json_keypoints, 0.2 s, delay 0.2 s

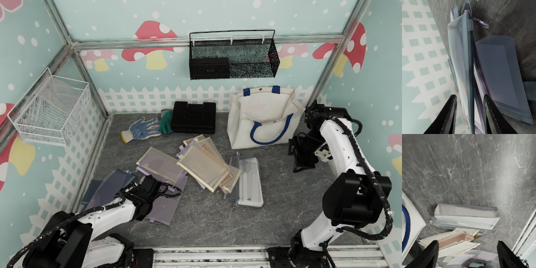R 287 -314 195, 1 16 -99, -100 4 -1, 69. L 231 342 60, 52 63 -57, -36 -45 -82, 29. Camera -150 27 886, 64 0 -77, -1 -100 -1
{"right": {"points": [285.1, -333.3, 313.4, 331.2, -315.8, 195.2, 241.8, -312.4, 194.7]}, "left": {"points": [167.9, 266.4, 128.0, 222.1, 331.1, 39.2, 239.7, 353.2, 79.8]}}

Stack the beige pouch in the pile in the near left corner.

{"right": {"points": [285.0, -333.3, 313.3, 331.2, -315.8, 195.1, 241.5, -312.4, 194.7]}, "left": {"points": [171.3, 258.1, 130.8, 228.6, 322.1, 43.3, 246.4, 343.4, 84.8]}}
